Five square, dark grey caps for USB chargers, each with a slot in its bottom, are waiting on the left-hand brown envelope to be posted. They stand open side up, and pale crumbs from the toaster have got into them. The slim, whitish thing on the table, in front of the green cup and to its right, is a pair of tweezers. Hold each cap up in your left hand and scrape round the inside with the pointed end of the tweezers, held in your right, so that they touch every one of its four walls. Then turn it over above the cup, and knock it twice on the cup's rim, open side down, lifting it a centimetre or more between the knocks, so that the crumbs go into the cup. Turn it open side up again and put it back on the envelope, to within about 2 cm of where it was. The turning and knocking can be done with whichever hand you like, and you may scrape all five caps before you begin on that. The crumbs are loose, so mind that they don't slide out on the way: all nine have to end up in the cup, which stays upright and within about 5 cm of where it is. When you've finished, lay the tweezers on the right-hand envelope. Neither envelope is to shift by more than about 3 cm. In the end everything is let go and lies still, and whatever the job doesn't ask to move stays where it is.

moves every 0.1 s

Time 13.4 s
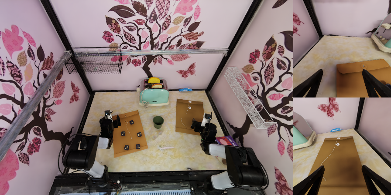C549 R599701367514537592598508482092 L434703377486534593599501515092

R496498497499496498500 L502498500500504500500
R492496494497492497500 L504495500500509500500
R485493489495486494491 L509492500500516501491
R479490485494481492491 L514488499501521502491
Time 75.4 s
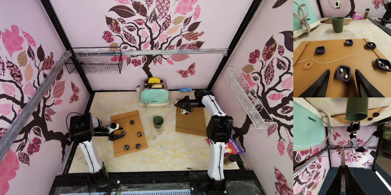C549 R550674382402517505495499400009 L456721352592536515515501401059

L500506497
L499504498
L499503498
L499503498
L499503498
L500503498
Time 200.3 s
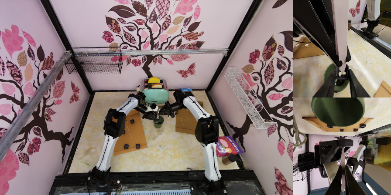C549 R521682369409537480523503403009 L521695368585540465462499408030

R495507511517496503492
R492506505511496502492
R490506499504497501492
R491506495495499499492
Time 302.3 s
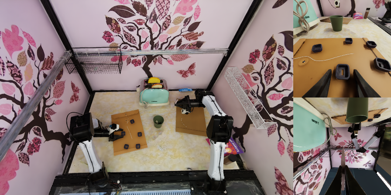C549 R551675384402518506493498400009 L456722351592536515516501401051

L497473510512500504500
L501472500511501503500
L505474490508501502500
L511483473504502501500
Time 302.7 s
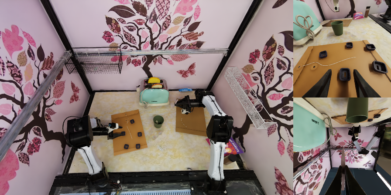C549 R551675384402518506493498400009 L456714351591538519516511402051

L514488465503502501500
L514491465504503501500
L512496472505503502500
L510501479506502502500
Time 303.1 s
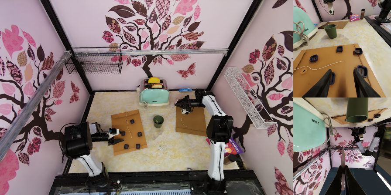C549 R551675384402518506493498400009 L460711339591537518515512402051

L508504483505502502500
L507504487506502502500
L505503493506502502500
L504504495506502502500
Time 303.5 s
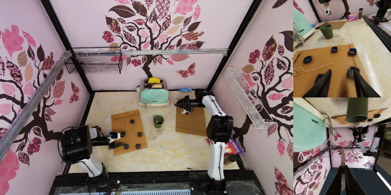C549 R551675384402518506493498400009 L462712334591538518514513402051

L504505497505502502500
L503506497505502502500
L503506497505502502500
L503506497505502502500
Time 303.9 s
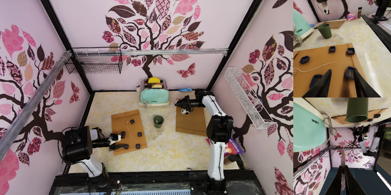C549 R551675384402518506493498400009 L462714332591538518514514402051

L503505499505502502500
L502503501505502502500
L501502503505502502500
L501501503504502502500
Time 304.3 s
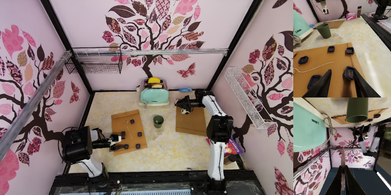C549 R551675384402518506493498400009 L463715331591538518513515402051

L501501502504502502500
L501501502504502502500
L500500502503501501500
hold
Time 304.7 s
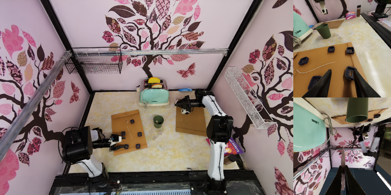C549 R551675384402518506493498400009 L463715331591538518512518402051

hold
hold
L501505496496501501520
L502510492492502502520
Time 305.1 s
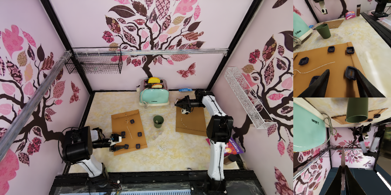C549 R551675384402518506493498400009 L463715331590539518511518402066

L502513490490502502510
L502513489489502502500
L501513489488501500500
L502511490488500499500
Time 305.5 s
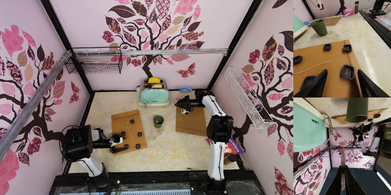C549 R551675384402518506493498400009 L463718329590542513508513401071

L502511490488500498500
L502510491489499497500
L502510491488499497500
L502508492490499497500
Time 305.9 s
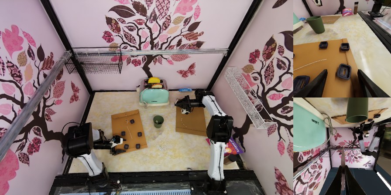C549 R551675384402518506493498400009 L464721328590542510508507401071

L501505494492499498500
L501503495494499498500
L501502496494499498500
L501502496494499498500
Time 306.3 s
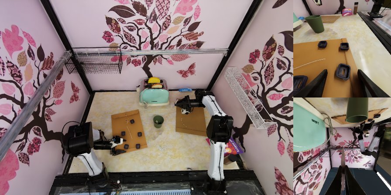C549 R551675384402518506493498400009 L464722327590542510508505400071

L501502496494499498500
L501501497495499499500
L500500498496499499500
hold
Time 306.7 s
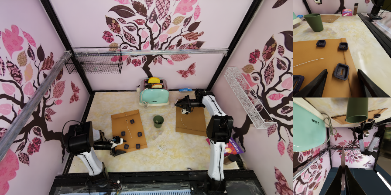C549 R551675384402518506493498400009 L464722326591541509509501400071

hold
hold
hold
hold
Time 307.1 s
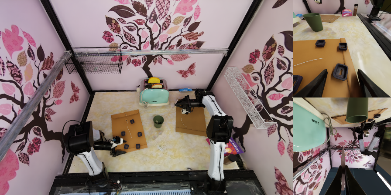C549 R551675384402518506493498400009 L464722326591541508509499400071

L500500501501500500460
L500500501501500500460
L500500501501500500467
L500500501501500500487
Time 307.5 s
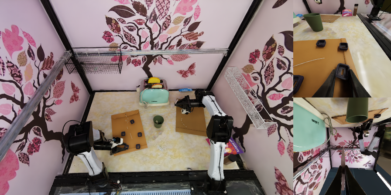C549 R551675384402518506493498400009 L464722326591541508509500400031

L500500501501500500489
L500500501501500500489
L500500501501500500489
L499495504504500501490
L498491507508500502490
L497481512514500504490
L496473516520501506490
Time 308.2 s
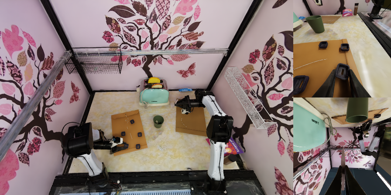C549 R551675384402518506493498400009 L464719328590542511509507401031

L500468514512503504490
L505467510500506501490
L516468510495510500490
L524469509495513500490
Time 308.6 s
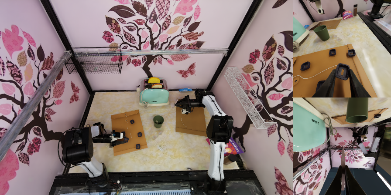C549 R551675384402518506493498400009 L466709334590543508502516401031

L528471508495514501490
L530474511494511500490
L531478515493509500490
L532482516492508500490
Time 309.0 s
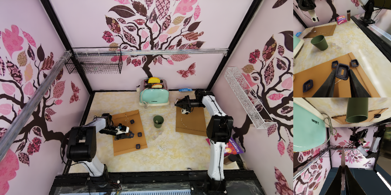C549 R551675384402518506493498400009 L476701339590544495487514402031

L522488511493504500490
L523489513494504500490
L527489515494504500490
L534486522495506500490
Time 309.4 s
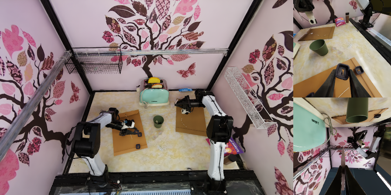C549 R551675384402518506493498400009 L484698345589544487481510402031

L525489516496504499490
R494500498500499500492 L525491516496503499490
R488500495500497500492 L528492517495503499490
R483500493500496500492 L535491523495505499490
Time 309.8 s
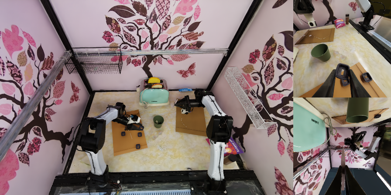C549 R550675384402518506494499400009 L493696351587545481476507403031

R485499493500496500492 L528491516497504498490
R480500490500495500492 L527493515496503498490
R477500488500494500492 L528494516495503498490
R471501485500492499492 L536493524496505498490
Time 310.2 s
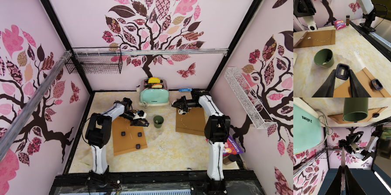C549 R544675381402518501499499400009 L502695358586545476471504404031

R477500488500494499492 L529494515497504498490
R476501486500493499492 L528495513496504498490
R477502486501493498492 L527496513495504498490
R476502485501493498492 L530497519496504497490
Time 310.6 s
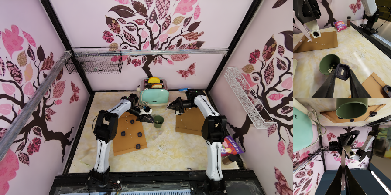C549 R536675378402518494506499400009 L511694364585544471466503406031

R480504488501494498492 L525499511496504498490
R481506488500494497492 L520499506495503498490
R485506490500495497492 L517497506496502498490
R486507490500495496492 L516496507497502498490
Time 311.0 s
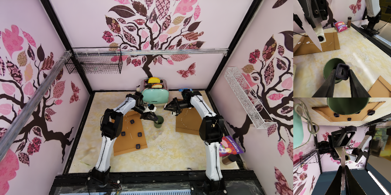C549 R530674374402518488512500401009 L517695368584544468464501407031

R486509491500496496492 L514498505497502498490
R489511492499496496492 L512498503497502498490
R491511493499497496492 L509498500497501498490
R492511494499497496492 L506498498498501497490
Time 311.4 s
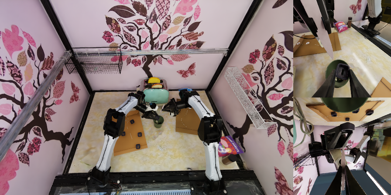C549 R527674372403519485516501401009 L519695369583544466463499407031

R492511494500497495492 L505497498499501497490
R491512493500497495492 L504497498499501497490
R492511494500497496492 L504497498
R495510496499498496492 L505497498
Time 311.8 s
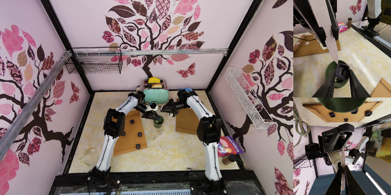C549 R524675371404521483518501402009 L520695369584543466463499407031

R497509497499499497492 L504498499
R499509498499499497492 L503499500
R499509498499499497492 L502500501
R499509498499499497492
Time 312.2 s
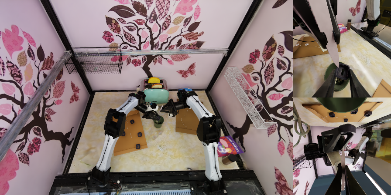C549 R524675371404521482518501402009 L521695369584541465462498408031

R499509499499499497492
R499508499
R499506499
R499502499
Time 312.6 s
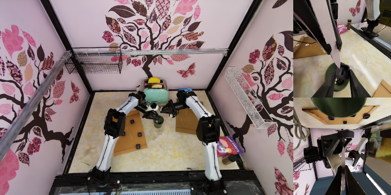C549 R524678370404523481519499402009 L521695369584541465462499408031

hold
hold
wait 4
R496506498500499496492
R492513497500499491492
